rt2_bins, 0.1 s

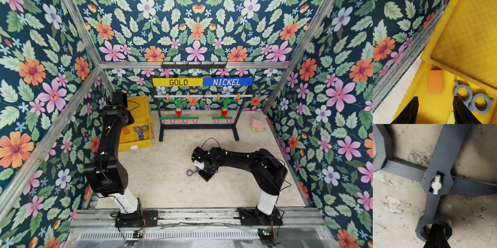R 206 -58 14, -1 0 -100, 71 -71 -1, 0. L 408 402 253, 45 33 -83, 59 -81 -1, 42. Camera -117 68 886, 63 -1 -77, -1 -100 0

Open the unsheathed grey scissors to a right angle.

0 128 127 128 128 128 128 255 128 128 128 128 128 128 133
